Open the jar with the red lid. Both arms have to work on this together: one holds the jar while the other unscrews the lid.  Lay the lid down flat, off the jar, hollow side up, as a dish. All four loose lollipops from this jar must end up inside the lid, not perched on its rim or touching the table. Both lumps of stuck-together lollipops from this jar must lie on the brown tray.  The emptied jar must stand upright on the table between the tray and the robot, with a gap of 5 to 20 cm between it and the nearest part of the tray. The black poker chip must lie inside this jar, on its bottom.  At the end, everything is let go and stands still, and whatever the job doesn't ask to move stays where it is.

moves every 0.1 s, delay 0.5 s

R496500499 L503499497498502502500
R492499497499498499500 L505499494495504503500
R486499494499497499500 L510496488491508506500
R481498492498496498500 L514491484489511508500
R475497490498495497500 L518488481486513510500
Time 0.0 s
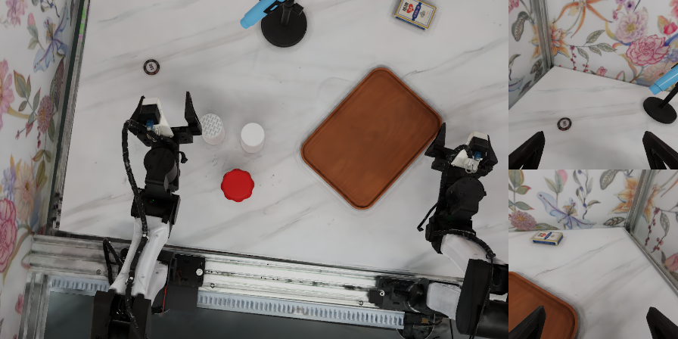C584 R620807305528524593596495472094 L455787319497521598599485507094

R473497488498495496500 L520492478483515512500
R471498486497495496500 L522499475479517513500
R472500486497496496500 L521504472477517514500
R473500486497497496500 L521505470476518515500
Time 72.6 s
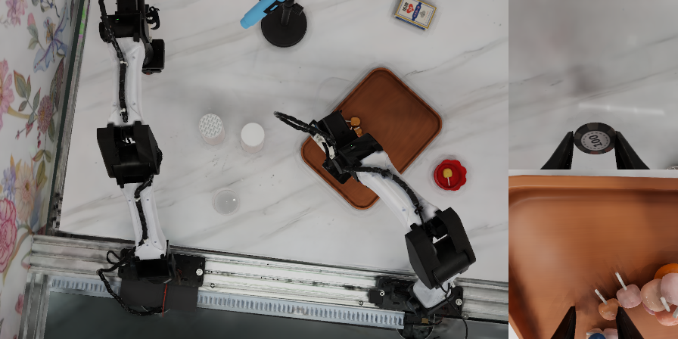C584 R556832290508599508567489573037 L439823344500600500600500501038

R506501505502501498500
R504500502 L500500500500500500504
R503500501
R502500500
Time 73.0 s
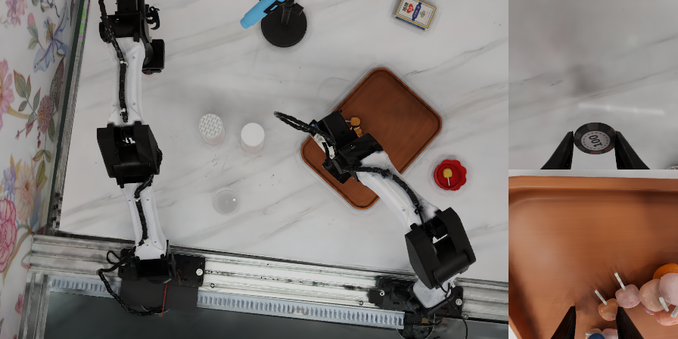C584 R556832291508599509567488573037 L439823344500600500600500501039

L500500500500500500490
hold
L500500500500500500504
hold
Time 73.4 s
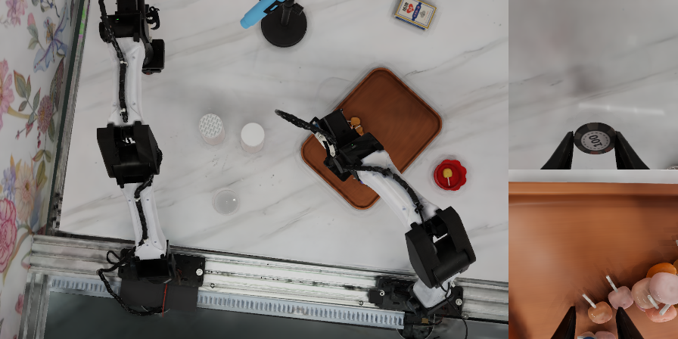C584 R557832293510599512567485572037 L439823344500600500600500501038

hold
L500500500500500500490
hold
L500500500500500500504
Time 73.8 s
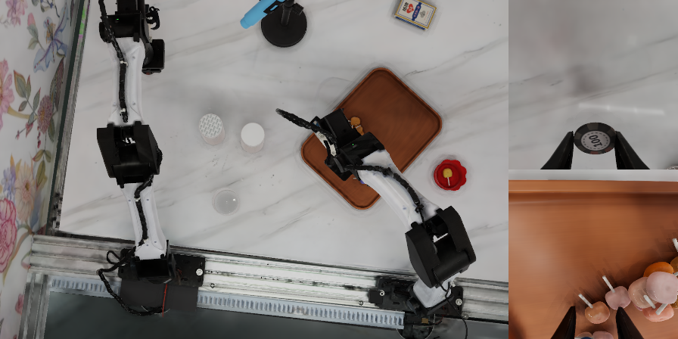C584 R558832293510599512568484572037 L439823344500600500600500501038

hold
hold
L500500500500500500490
hold
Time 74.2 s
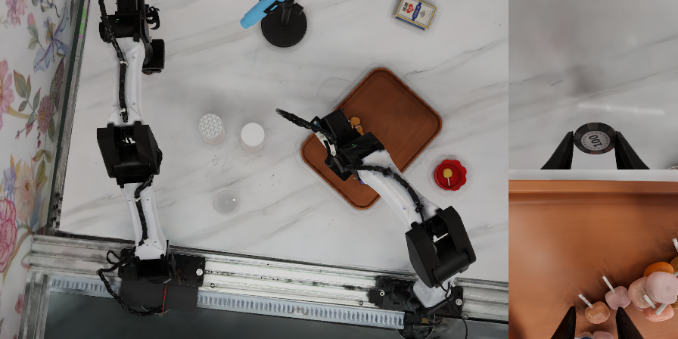C584 R558832293510599512568484572037 L439823344500600500600500501038

L500500500500500500504
R500500498499500500474
R500500499499500500474
R499500498499500501486 L500500500500500500490
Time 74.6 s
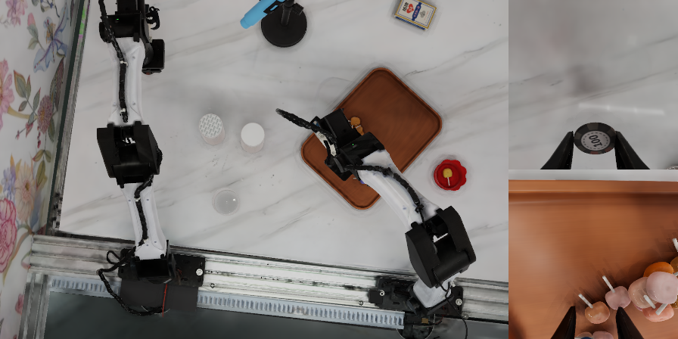C584 R558832293510599512568484572037 L439823344500600500600500501038

R498501498
R498501498 L500500500500500500504
R498501498
R498492498
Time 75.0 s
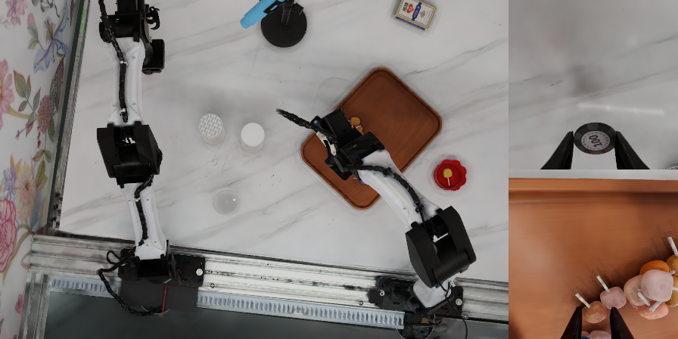C584 R558832294512599513568483572020 L439823344500600500600500501039

R498482498 L500500500500500500490
R499466497
R500451499 L500500500500500500504
R504446503504498502500
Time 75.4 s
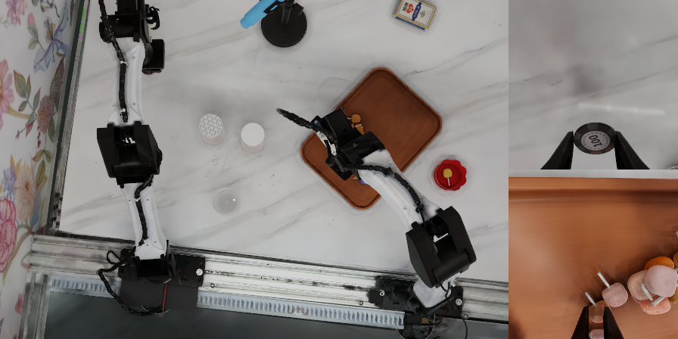C584 R558832293511599512568483572013 L439823344500600500600500501038

R509447504506497503500
R525459500506494504500 L500500500500500500490
R535471499507492504500
R530481500506492504500 L500500500500500500504
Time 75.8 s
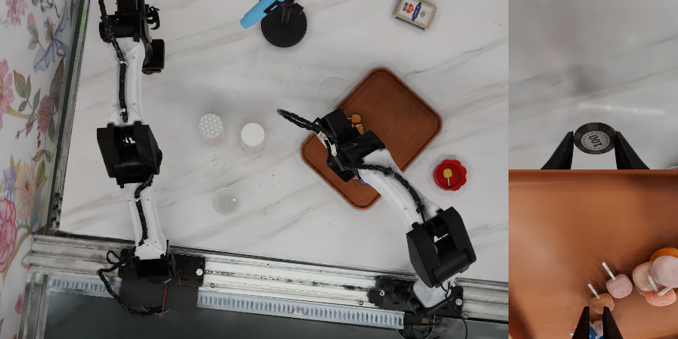C584 R559830291513599508567486572012 L439823344500600500600500501038

R529485501507491504500
R528486504508490505500
R535487502508489505500 L500500500500500500490
R525485506508492505500
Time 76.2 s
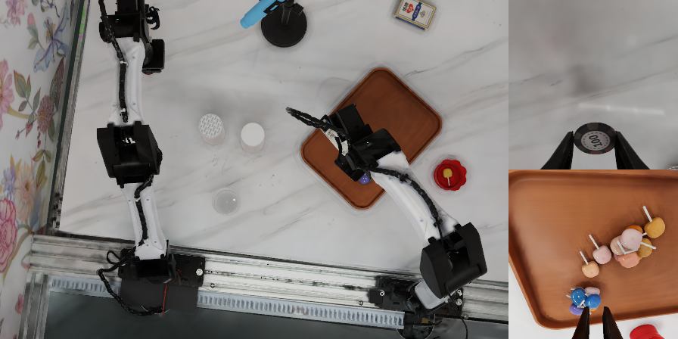C584 R563818291511599509566486574012 L439823344500600500600500501038

R525485506508493504500 L500500500500500500504
R527488504506494504500
R534490498505495504500
R540490497503498503500 L500500500500500500490
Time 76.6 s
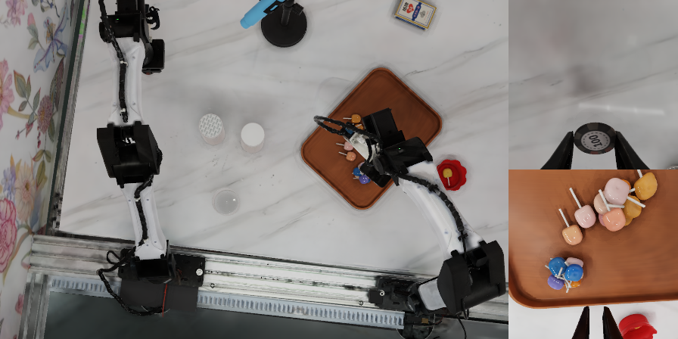C584 R576817288508599509563488577012 L439823344500600500600500501039

R539490496502499502500
R537491495501499502500 L500500500500500500504
R538493491499500502500
R537493490499501501500
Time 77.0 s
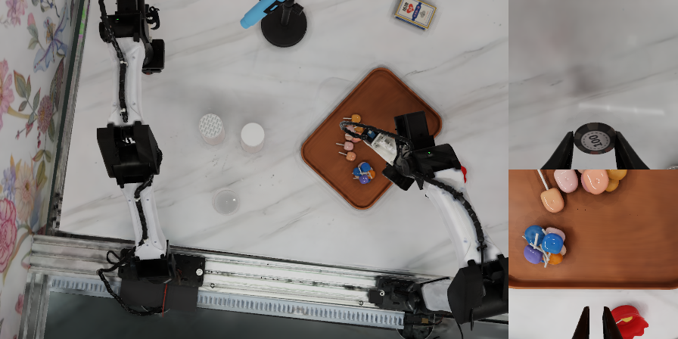C584 R586816286504599510561490579012 L439823344500600500600500501039

R533493491499501501500 L500500500500500500490
R521493494
R517493496500498501500 L500500500500500500504
R515493498500498500500
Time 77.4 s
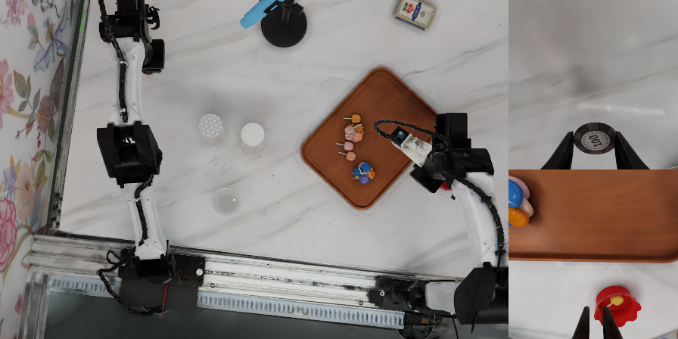C584 R601816284502600507564493577012 L439823344500600500600500501038

R516493499500499500500
R515493501501500500500 L500500500500500500490
R513493503
R511492504502500500500 L500500500500500500504
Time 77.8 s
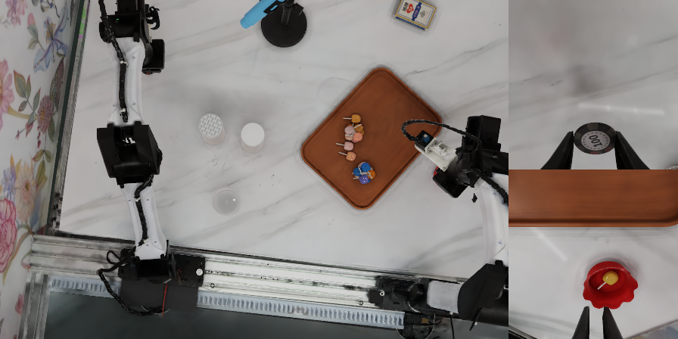C584 R611816281502600503567497574012 L439823344500600500600500501038

R510492505
R510492505
R510493504502500499500 L500500500500500500490
R509492505
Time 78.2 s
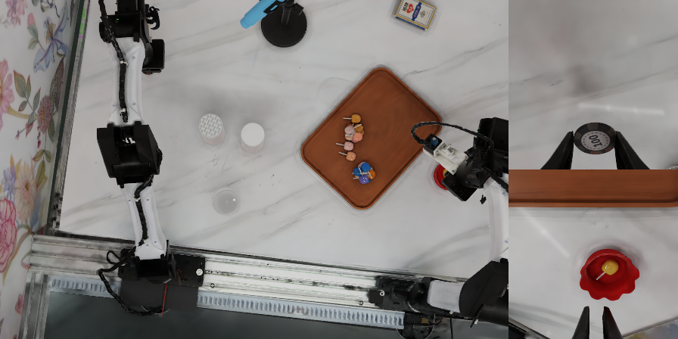C584 R616816278501600499568500574012 L439823344500600500600500501038

R506492506 L500500500500500500504
R504492506503499499500
R503492506503499499500
R503492506503500499500 L500500500500500500490
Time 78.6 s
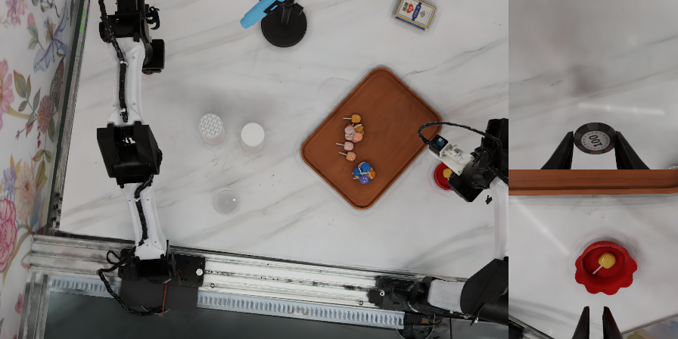C584 R619816277500600498568501573012 L439823344500600500600500501038

R503492506503500499500
R503493506503500499500 L500500500500500500504
R502496503
R501497502
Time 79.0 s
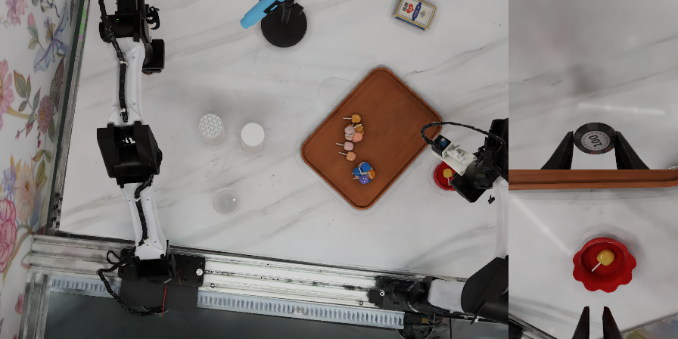C584 R620816277500600497568502573012 L439823344500600500600500501039

R501498501 L500500500500500500490
R500498501
L500500500500500500504
hold
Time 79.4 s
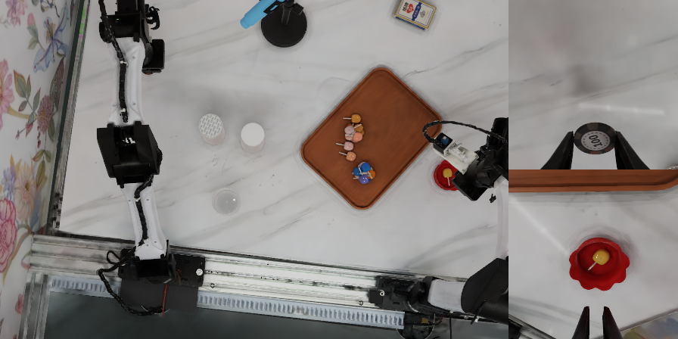C584 R620815279501600499568500573012 L439823344500600500600500501038

R492498503502501500526
R483498506502502500526
R471498510503504501514 L500500500500500500490
R460499514504506501500
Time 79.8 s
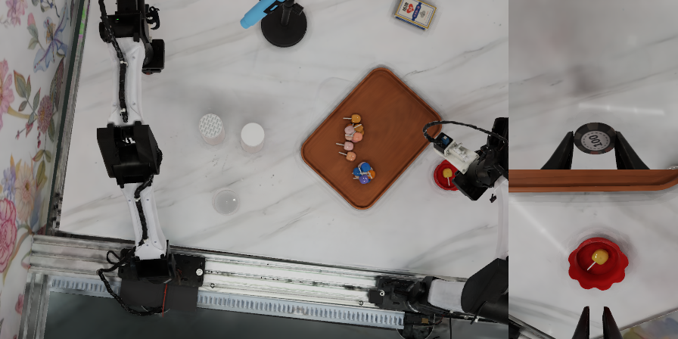C584 R621815279501600499568500573012 L439823344500600500600500501038

R462499513504507502500 L500500500500500500504
R461499514505510502500
R461499515505511502500
R458499516505511502500
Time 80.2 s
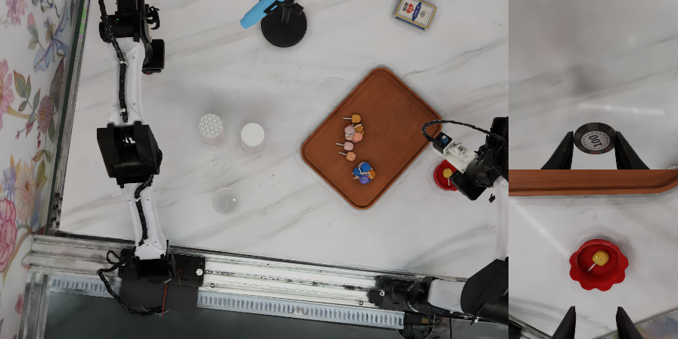C584 R619815279501600500569500573037 L439823344500600500600500501038

R456500517504511502500 L500500500500500500490
R456501518504513502500
R456504517503513502500 L500500500500500500504
R456508515501513502500
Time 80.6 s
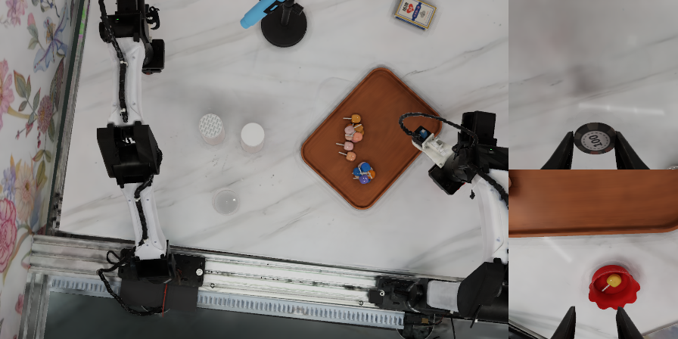C584 R607814282500600502571499571037 L439823344500600500600500501039

R456509514499514501500
R456508514499514501500 L500500500500500500490
R456509512498514500500
R456510508497514500500 L500500500500500500504
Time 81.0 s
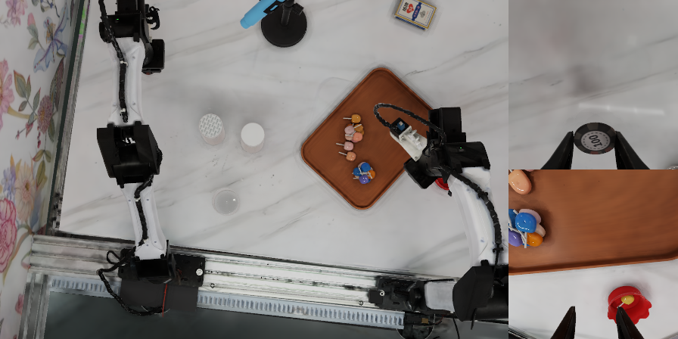C584 R593813286499600506575497566037 L439823344500600500600500501038

R462511505496513499500
R465515503495513499500
R467519503495513498500 L500500500500500500490
R474527502496511498500
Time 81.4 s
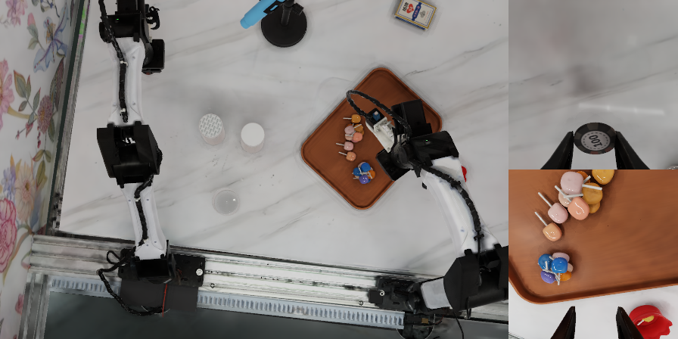C584 R578814290498600506581498559037 L439823344500600500600500501038

R482531501497508498500 L500500500500500500504
R491526501498506499500
R495526502499504499500
R497528500499503499500 L500500500500500500490
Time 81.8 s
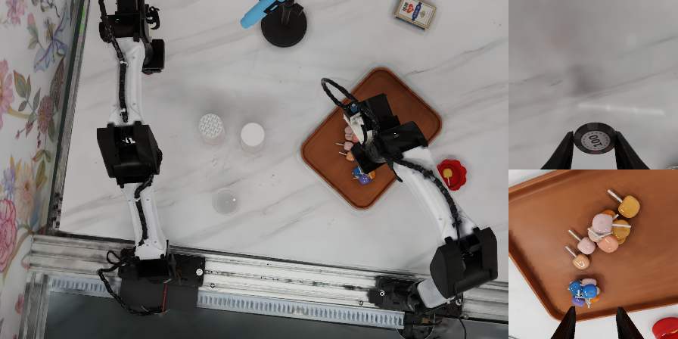C584 R565816293498600503586500551037 L439823344500600500600500501038

R498530498
R498528497 L500500500500500500504
R497524498
R497522499
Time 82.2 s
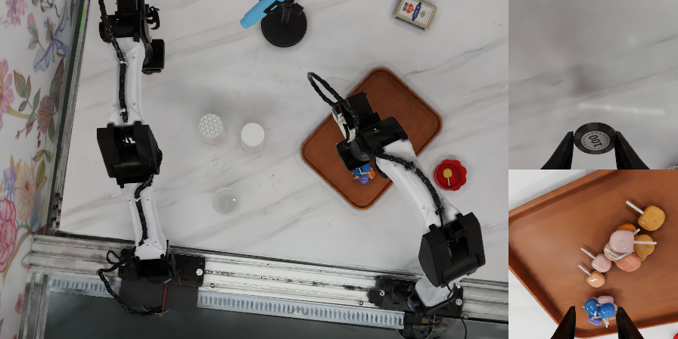C584 R560821293499600501589500546037 L439823344500600500600500501039

R497522498 L500500500500500500490
R498523497
R498523496 L500500500500500500504
R498520496
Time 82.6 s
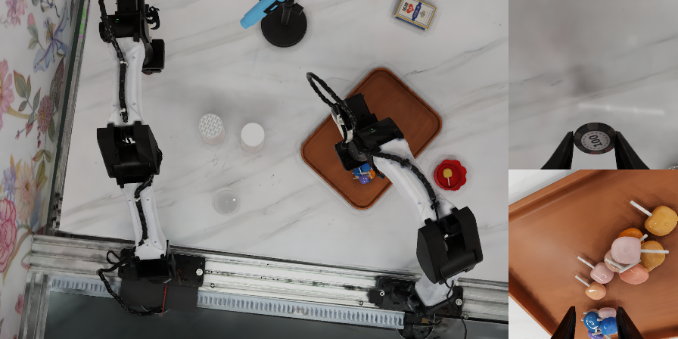C584 R560826293500600500590500544037 L439823344500600500600500501038

R498517496
R498515496 L500500500500500500490
R498514495
R499512495 L500500500500500500504
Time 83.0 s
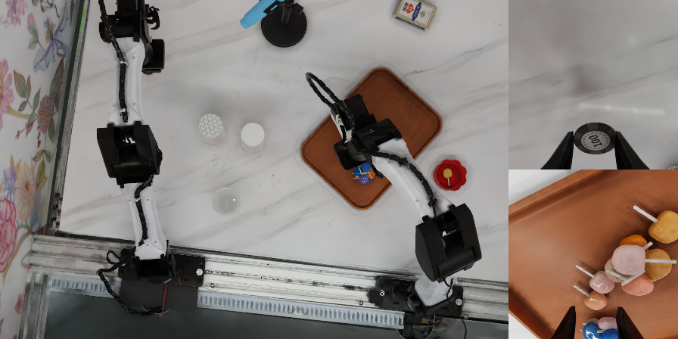C584 R560829294499600501590500544037 L439823344500600500600500501038

R499507497
R499502500
L500500500500500500490
L500500500500500500504
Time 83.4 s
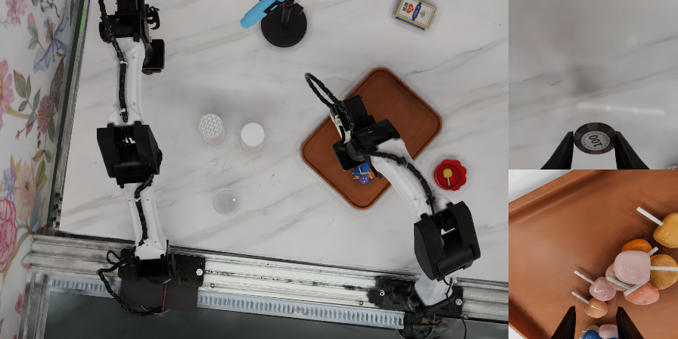C584 R560831294499600501590500544037 L439823344500600500600500501038

hold
hold
R501500500500500500474 L500500500500500500490
R501500500500500500474
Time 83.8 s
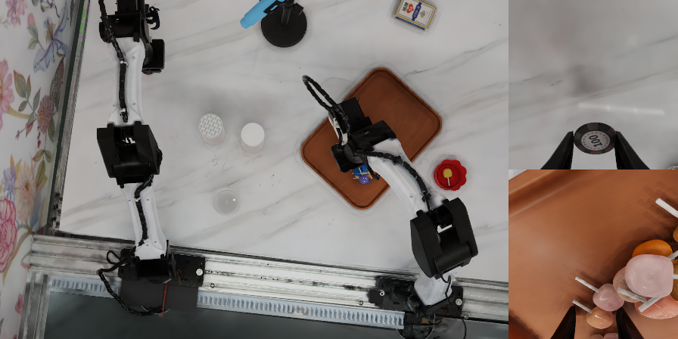C584 R559833293500600500590500544037 L439823344500600500600500501038

R501500500500500500486 L500500500500500500504
R501500500500500500490
R501500500500500500490
R501500500500500500491 L500500500500500500490
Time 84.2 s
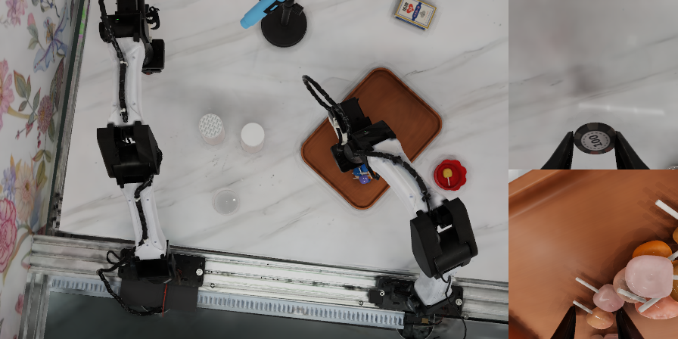C584 R559833293500600500590500544032 L439823344500600500600500501038

R501490500
R501481500 L500500500500500500504
R501465499
R501449501
